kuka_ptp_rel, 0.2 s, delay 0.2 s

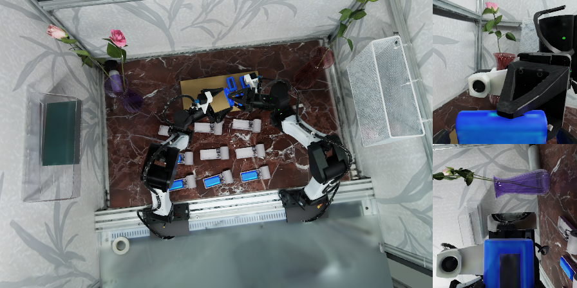R joints 18 112 64 38 -58 87, 423 -21 209, 25 96 -9, -11 -7 -99, 37. L joints -21 122 59 76 49 -16, 423 3 208, 32 -94 15, -95 -30 10, 85. Camera 108 72 1103, 16 -2 -99, -11 -99 0

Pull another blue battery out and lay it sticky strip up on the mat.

R: PTP_REL {A1 -1.14, A2 -1.64, A3 0.87, A4 -8.82, A5 -0.19, A6 -7.93}
R: GRIP(0.0)
L: PTP_REL {A1 2.58, A2 -2.57, A3 -5.01, A4 1.71, A5 2.29, A6 -0.50}
L: GRIP(86.4)
